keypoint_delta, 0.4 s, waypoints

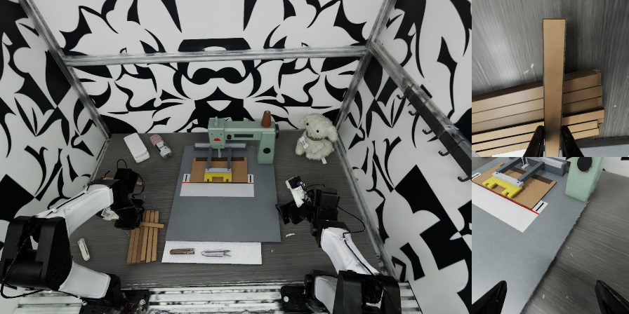R 176 770 430, -41 59 70, 87 0 50, 89. L -367 820 373, 1 100 4, 11 -4 99, 15. Camera 875, -1 77 64, 100 2 0

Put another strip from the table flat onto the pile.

R501500500495499498502499503 L501486511516498504484500528
